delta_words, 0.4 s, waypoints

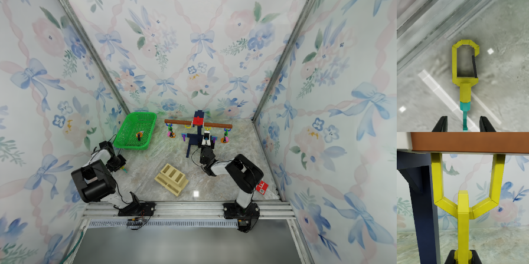R 57 669 519, 11 -10 99, 99 -2 -12, 13. L -532 839 369, -15 98 12, 63 0 78, 31. Camera 898, 0 78 63, 100 0 0

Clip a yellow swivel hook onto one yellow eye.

R right 1 down 1 tipaway 1 tipleft 1 close 13 L open 1
